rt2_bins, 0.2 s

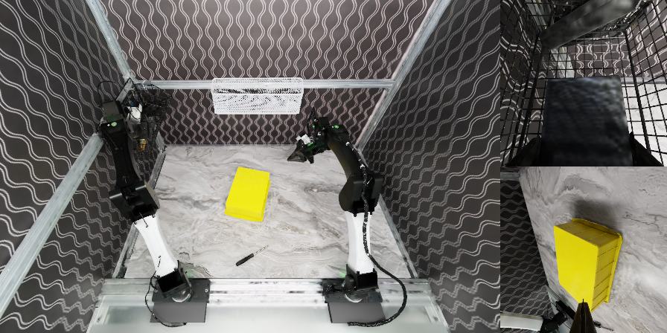R 487 -117 189, 10 73 -68, -12 -67 -73, 0. L 562 519 292, 76 7 -64, 4 -100 -6, 74. Camera -122 57 889, 63 0 -78, 0 -100 0

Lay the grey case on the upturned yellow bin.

0 128 128 128 128 128 128 254 120 127 135 132 130 130 162
